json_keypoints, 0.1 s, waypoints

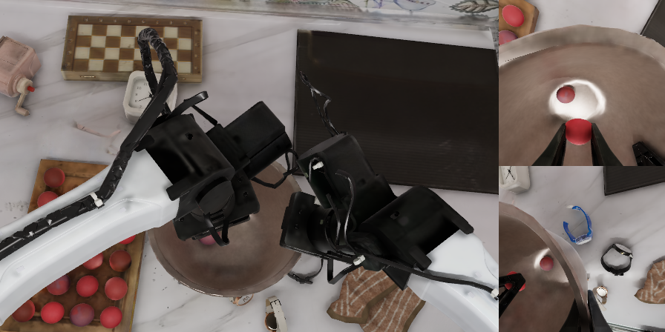R 232 -137 160, 31 26 -92, -18 -93 -32, 8. L 253 -33 162, 16 -13 -98, 32 -93 18, 28. Camera -4 -7 863, 42 -9 -90, -4 -100 8
{"right": {"points": [195.4, -168.2, 270.0, 234.5, -124.3, 164.5, 229.5, -150.3, 155.5]}, "left": {"points": [234.5, -17.4, 279.5, 261.1, -55.3, 166.2, 245.9, -10.9, 157.8]}}

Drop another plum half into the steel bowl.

{"right": {"points": [195.7, -168.6, 270.4, 234.1, -128.1, 163.7, 230.5, -146.7, 157.3]}, "left": {"points": [234.5, -14.5, 268.6, 266.8, -52.9, 157.2, 251.3, -10.3, 147.7]}}
